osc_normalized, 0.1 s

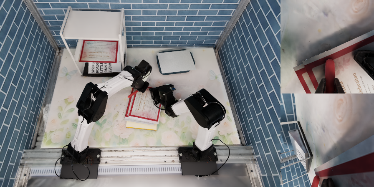R 381 -77 42, 75 44 -50, -44 -24 -87, 0. L 385 -16 67, 25 -20 -95, -59 -81 1, 12. Camera -123 17 963, 46 -3 -89, -2 -100 2

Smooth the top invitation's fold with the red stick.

[0.000, 0.000, 0.000, 0.001, -0.004, 0.003, 1.00, 0.000, 0.000, 0.000, -0.008, -0.004, -0.008, 1.00]
